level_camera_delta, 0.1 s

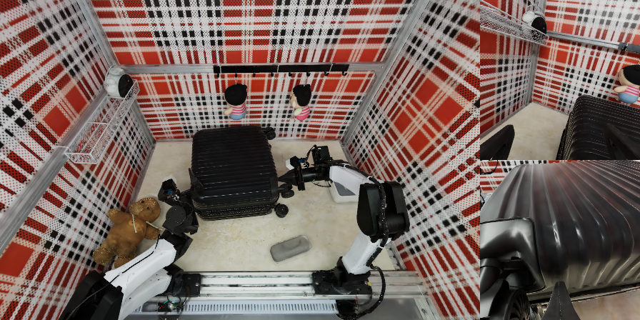R 166 707 479, -93 36 6, 7 0 100, 0. L -228 599 417, -34 -16 93, 93 -21 30, 90. Camera 878, -1 77 64, 100 1 0

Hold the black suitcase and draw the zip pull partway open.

R468495476499498502500
